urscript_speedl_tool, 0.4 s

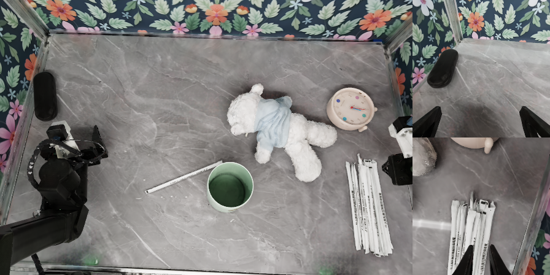R 452 660 135, 0 98 21, 99 -2 10, 20. L -345 672 230, -23 29 93, 97 6 22, 96. Camera 762, -1 95 31, 100 1 0

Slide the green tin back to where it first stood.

speedl(in_tool([0.060, -0.175, -0.088, 0.25, 0.13, -1.04]), a=5) # right
rq_move(198) # right
speedl(in_tool([0.000, 0.000, 0.000, 0.00, 0.00, 0.00]), a=5) # left
rq_move(0) # left
